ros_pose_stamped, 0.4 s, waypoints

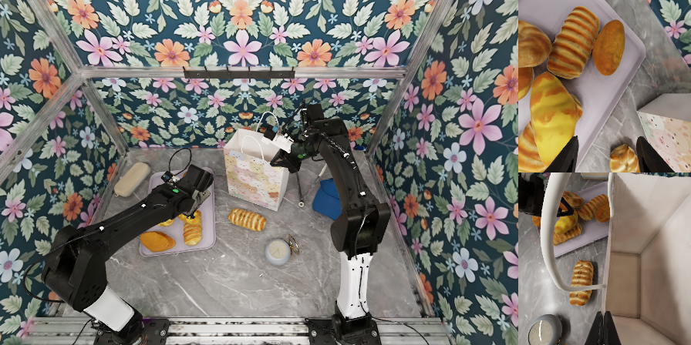R 433 -108 273, 17 68 -71, 96 -28 -5, 2. L 387 161 147, 61 12 -79, 64 -67 39, 53. Camera -105 -61 893, 63 0 -78, 0 -100 0
right_pose: {position: {x: 0.4332, y: -0.1079, z: 0.2729}, orientation: {x: -0.746, y: -0.546, z: -0.292, w: 0.244}}
right_gripper: {position: 0.0017}
left_pose: {position: {x: 0.3871, y: 0.1610, z: 0.1474}, orientation: {x: 0.856, y: 0.401, z: 0.317, w: 0.078}}
left_gripper: {position: 0.0534}

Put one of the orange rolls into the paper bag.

right_pose: {position: {x: 0.4335, y: -0.1154, z: 0.2678}, orientation: {x: -0.720, y: -0.583, z: -0.286, w: 0.245}}
right_gripper: {position: 0.0000}
left_pose: {position: {x: 0.3800, y: 0.2716, z: 0.1540}, orientation: {x: 0.952, y: 0.292, z: 0.095, w: -0.019}}
left_gripper: {position: 0.0581}
